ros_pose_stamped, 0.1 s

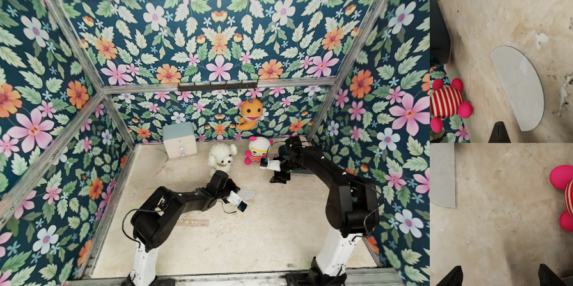R 417 -239 90, 23 37 -90, 96 -21 16, 71. L 373 -70 40, 40 -71 -58, -37 46 -81, 0. Camera -47 37 824, 69 0 -73, -3 -100 -3
right_pose: {position: {x: 0.4174, y: -0.2393, z: 0.0905}, orientation: {x: -0.750, y: -0.623, z: -0.211, w: 0.069}}
right_gripper: {position: 0.0708}
left_pose: {position: {x: 0.3728, y: -0.0703, z: 0.0401}, orientation: {x: -0.269, y: 0.848, z: -0.447, w: 0.094}}
left_gripper: {position: 0.0000}

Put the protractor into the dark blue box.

right_pose: {position: {x: 0.4062, y: -0.2053, z: 0.1035}, orientation: {x: -0.745, y: -0.606, z: -0.256, w: 0.107}}
right_gripper: {position: 0.0707}
left_pose: {position: {x: 0.3729, y: -0.0703, z: 0.0400}, orientation: {x: -0.269, y: 0.848, z: -0.447, w: 0.094}}
